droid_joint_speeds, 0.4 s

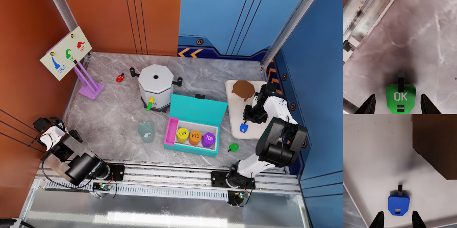R joints -18 94 63 -52 -1 -3, 296 -398 71, 14 -3 -99, -25 -97 0, 32. L joints 57 70 32 -40 3 16, 123 476 27, 17 15 -97, 65 -76 0, 57. Camera -141 -9 913, 46 1 -89, 6 -100 2

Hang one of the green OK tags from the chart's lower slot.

[0.00, 0.00, 0.00, 0.00, 0.00, 0.00, 0.66, -0.01, 0.00, -0.01, 0.01, 0.00, -0.01, 0.37]
